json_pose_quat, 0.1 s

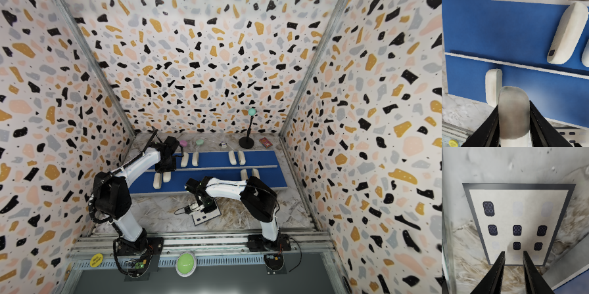R 165 -7 29, -1 -2 -100, 93 37 -1, 27. L 343 224 128, 21 19 -96, 19 -97 -15, 36. Camera -139 -40 873, 66 -4 -75, -3 -100 3
{"right": {"position": [0.165, -0.007, 0.029], "rotation": [0.001, 0.563, 0.826, -0.010], "gripper": 0.027}, "left": {"position": [0.343, 0.224, 0.128], "rotation": [0.085, -0.986, -0.087, -0.116], "gripper": 0.036}}

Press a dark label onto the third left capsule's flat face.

{"right": {"position": [0.168, -0.003, 0.019], "rotation": [0.000, 0.562, 0.827, 0.001]}, "left": {"gripper": 0.019}}
